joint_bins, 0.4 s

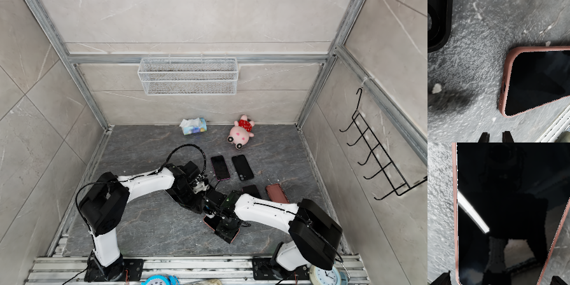R joints 54 85 47 -53 0 -3, 134 -124 37, -1 -1 -100, 83 -55 0, 72. L joints -42 109 71 -48 31 -11, 207 4 44, -30 -42 -86, -46 -73 51, 12. Camera -117 -57 888, 64 -1 -77, -1 -100 0

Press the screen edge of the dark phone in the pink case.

130 130 122 136 128 130 199 128 128 128 128 128 128 31
